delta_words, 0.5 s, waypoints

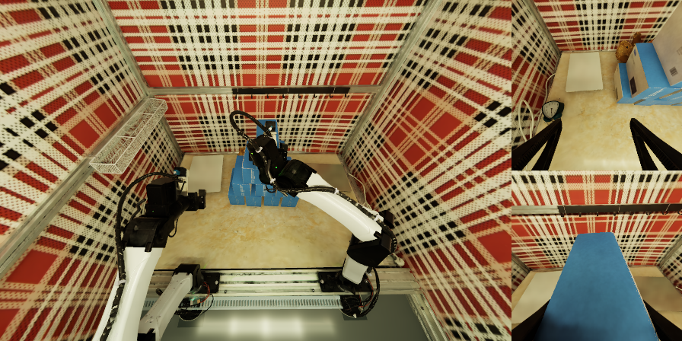R 41 392 441, 4 27 96, 100 1 -4, 85. L -248 515 312, 0 62 78, 100 0 -1, 92. Camera 799, 0 77 63, 100 1 0

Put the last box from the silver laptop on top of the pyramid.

R right 1 up 4 near 3 tipaway 0 open 8 L open 1
